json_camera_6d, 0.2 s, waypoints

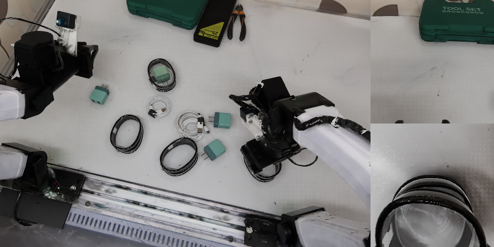R 192 86 686, 3 43 90, 90 -40 16, 71. L -252 -198 733, 28 -60 75, 95 26 -14, 27. Camera 698, 0 -43 -90
{"right": {"position": [0.192, 0.086, 0.686], "rotation": [-0.429, -0.813, 0.395, 0.903, -0.399, 0.160], "gripper": 0.071}, "left": {"position": [-0.252, -0.198, 0.733], "rotation": [0.114, -0.754, -0.647, 0.954, 0.264, -0.139], "gripper": 0.027}}

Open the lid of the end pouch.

{"right": {"position": [0.190, 0.083, 0.675], "rotation": [-0.481, -0.790, 0.381, 0.852, -0.523, -0.007], "gripper": 0.065}, "left": {"position": [-0.252, -0.198, 0.733], "rotation": [0.114, -0.754, -0.647, 0.955, 0.263, -0.139], "gripper": 0.028}}
